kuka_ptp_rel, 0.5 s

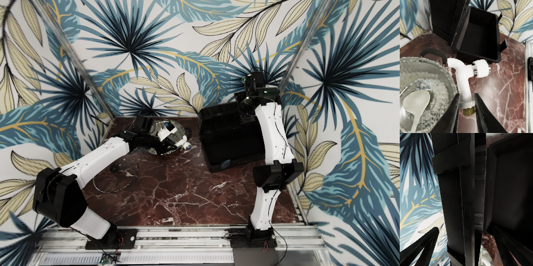R joints 5 116 140 -74 5 81, 493 -272 315, 62 0 -78, -76 -22 -61, 92. L joints -22 96 77 -32 36 24, 367 56 187, 25 -72 -65, -87 -46 18, 26. Camera -39 -63 796, 62 -2 -78, -1 -100 1

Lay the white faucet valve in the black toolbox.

R: GRIP(92.8)
L: PTP_REL {A1 -17.20, A2 14.26, A3 8.08, A4 13.97, A5 -14.66, A6 -11.07}
L: GRIP(0.0)
